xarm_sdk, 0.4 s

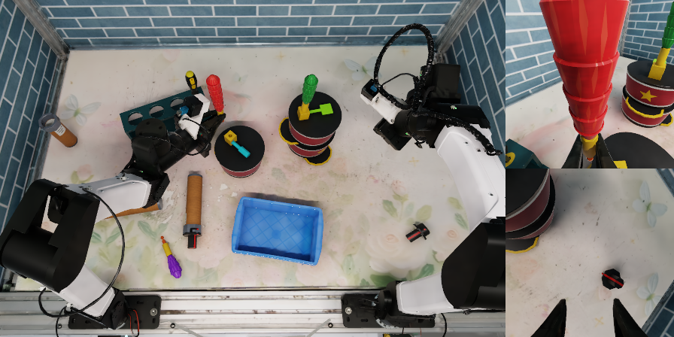R 402 -312 141, 48 13 -87, 68 -68 27, 43. L 422 71 150, 70 -70 -16, -71 -71 0, 14. Camera 10 -12 845, 37 1 -93, 0 -100 -1
right.set_servo_cartesian([402.3, -311.9, 141.4, 162.6, -24.5, 52.1])
right.set_gripper_position(387)
left.set_servo_cartesian([421.8, 71.1, 149.9, -179.8, -81.0, -45.4])
left.set_gripper_position(123)

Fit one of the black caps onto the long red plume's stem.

right.set_servo_cartesian([423.0, -351.6, 120.3, 172.6, -10.1, 52.5])
right.set_gripper_position(393)
left.set_servo_cartesian([421.6, 71.1, 149.7, -179.9, -80.9, -45.2])
left.set_gripper_position(112)
